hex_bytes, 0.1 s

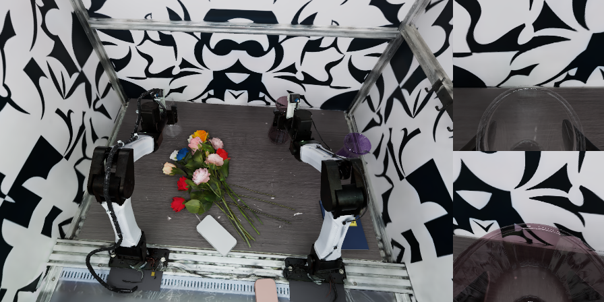R 247 751 680, -10 27 96, 99 0 10, 78. L -245 763 709, 9 31 95, 100 -1 -9, 66. Camera 928, 1 84 54, 100 -1 0

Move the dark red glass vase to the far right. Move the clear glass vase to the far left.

7FD8097FF8017EA8009A47FF8057FF8007EC80EBC4
